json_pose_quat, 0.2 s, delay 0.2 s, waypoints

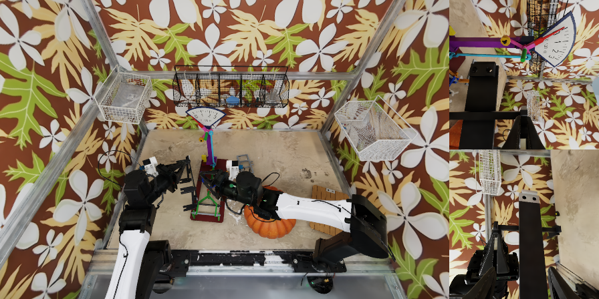R 226 137 278, 46 87 -18, -8 -16 -98, 56. L 267 220 311, 82 -55 -15, 12 -8 99, 6. Camera -118 66 881, 63 0 -78, 0 -100 0
{"right": {"position": [0.226, 0.137, 0.278], "rotation": [0.622, -0.745, 0.186, -0.156], "gripper": 0.056}, "left": {"position": [0.267, 0.220, 0.311], "rotation": [0.576, 0.666, 0.360, 0.308], "gripper": 0.006}}

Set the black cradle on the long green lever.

{"right": {"position": [0.228, 0.139, 0.283], "rotation": [0.630, -0.735, 0.191, -0.164]}, "left": {"position": [0.264, 0.220, 0.333], "rotation": [0.622, 0.598, 0.395, 0.315], "gripper": 0.000}}
